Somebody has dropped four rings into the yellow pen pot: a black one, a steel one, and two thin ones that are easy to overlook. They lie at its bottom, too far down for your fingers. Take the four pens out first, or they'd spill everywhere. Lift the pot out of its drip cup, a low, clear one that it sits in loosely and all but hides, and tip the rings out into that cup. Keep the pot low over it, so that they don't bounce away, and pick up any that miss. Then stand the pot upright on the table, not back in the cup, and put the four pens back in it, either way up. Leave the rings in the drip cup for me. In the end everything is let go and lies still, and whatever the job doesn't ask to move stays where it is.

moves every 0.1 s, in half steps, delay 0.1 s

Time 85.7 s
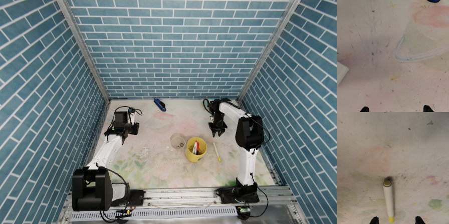C551 R584706365511595469599492511032 L451681371513571569598500481049

R486522462483492512500
R483502486492498511500
R484500488492498511500
R484498485492500511500
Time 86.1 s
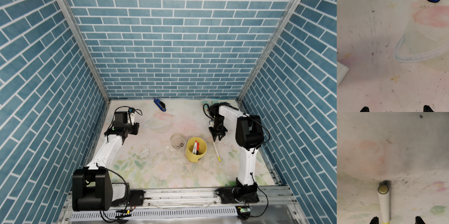C551 R584710362511593465599494515032 L451681371513571569598500481049

R486498483490500510500
R488498483492500509500
R493498485492500506500
R497498486492500503500
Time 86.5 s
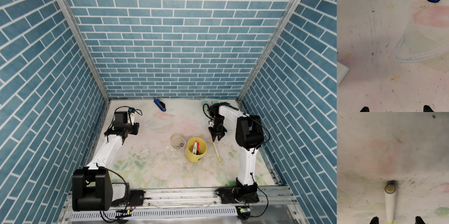C551 R583710361507593464599498515032 L451681371513571569598500481049

R500498489494500500500
R501500493
R503502497
hold
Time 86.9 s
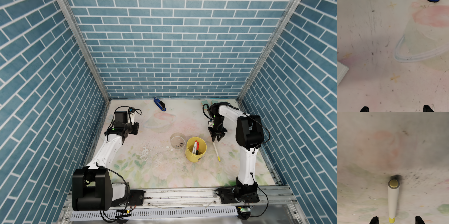C551 R582710360506592462599500515032 L451681371513571569598500481049

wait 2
R499524501501504499500
R497546503503508500500
R497552500503508500500
R497552503504506501500
